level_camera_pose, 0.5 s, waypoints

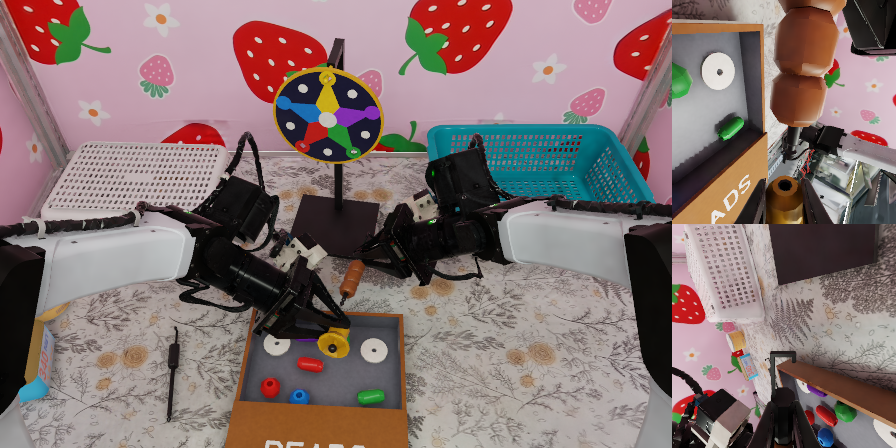R 42 591 497, -76 59 26, 53 80 -27, 14. L -4 580 371, 84 51 -21, 52 -85 4, 25. Camera 714, 0 73 69, 100 0 0
R510648374424559526553580473014 L499645343584551479552415504025

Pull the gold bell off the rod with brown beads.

R510648373423559524553580472000 L499645344584551480552415502022
